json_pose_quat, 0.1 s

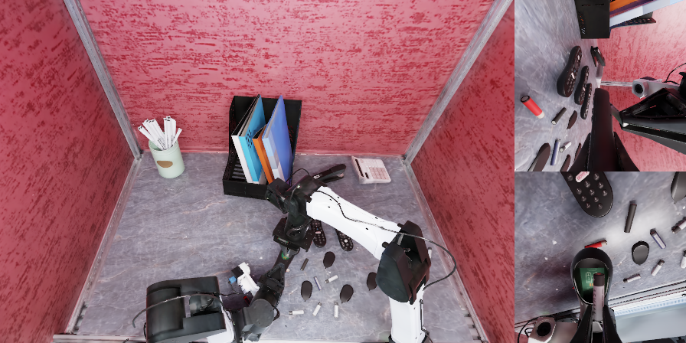R 240 -22 136, -20 10 -97, -48 -88 1, 9. L 204 2 106, 87 -46 -14, 12 -7 99, 20. Camera -111 81 910, 65 -1 -76, -1 -100 1
{"right": {"position": [0.240, -0.022, 0.136], "rotation": [0.023, -0.963, 0.245, 0.112], "gripper": 0.009}, "left": {"position": [0.204, 0.002, 0.106], "rotation": [0.561, 0.648, 0.386, 0.341], "gripper": 0.020}}

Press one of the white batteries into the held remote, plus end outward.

{"right": {"position": [0.240, -0.022, 0.135], "rotation": [0.021, -0.963, 0.244, 0.114], "gripper": 0.000}, "left": {"position": [0.205, 0.002, 0.110], "rotation": [0.568, 0.642, 0.387, 0.339], "gripper": 0.000}}
